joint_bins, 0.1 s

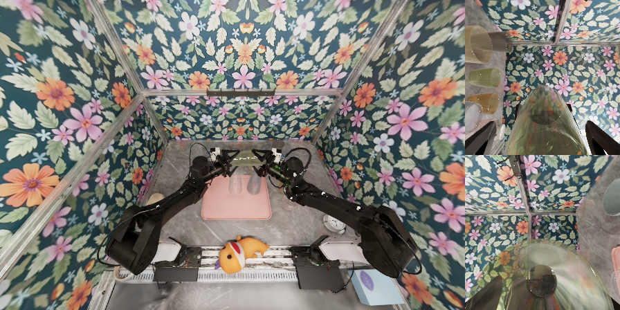R joints 30 81 44 38 -19 91, 360 -38 285, 66 75 -2, -2 -1 -100, 81. L joints -24 83 44 40 33 -91, 356 42 280, 53 -85 -2, 1 -1 100, 92. Camera -46 64 803, 63 0 -78, -1 -100 0

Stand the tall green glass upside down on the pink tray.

128 128 128 128 128 128 179 128 128 128 127 128 128 244
